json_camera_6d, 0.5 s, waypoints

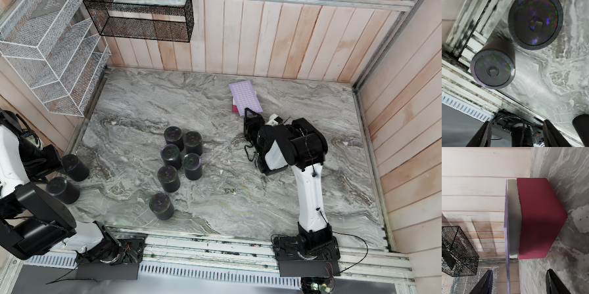R 103 -127 1018, -31 -78 54, 2 57 82, 48. L -479 82 747, 0 50 87, 83 -48 28, 49. Camera 871, 1 -49 -87
{"right": {"position": [0.103, -0.127, 1.018], "rotation": [0.951, -0.263, 0.161, 0.017, 0.567, 0.823], "gripper": 0.048}, "left": {"position": [-0.479, 0.082, 0.747], "rotation": [-0.554, -0.721, 0.416, 0.833, -0.480, 0.277], "gripper": 0.049}}

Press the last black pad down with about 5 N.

{"right": {"position": [0.119, -0.091, 0.977], "rotation": [0.951, -0.264, 0.159, 0.031, 0.594, 0.804], "gripper": 0.048}, "left": {"position": [-0.479, 0.082, 0.747], "rotation": [-0.554, -0.721, 0.416, 0.833, -0.480, 0.277], "gripper": 0.050}}
